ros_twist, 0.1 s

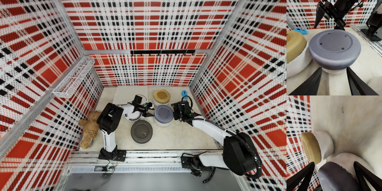R 373 -173 108, 66 18 -73, -67 -30 -68, 93. L 335 12 99, -4 -92 -38, -100 5 0, 61. Camera -49 62 796, 64 6 -77, 8 -100 -1

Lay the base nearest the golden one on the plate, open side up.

right_twist: {linear: {x: 0.010, y: 0.053, z: 0.029}, angular: {x: 0.21, y: -0.10, z: 0.12}}
right_gripper: {position: 0.093}
left_twist: {linear: {x: -0.018, y: -0.039, z: 0.010}, angular: {x: -0.06, y: 0.00, z: -0.16}}
left_gripper: {position: 0.060}
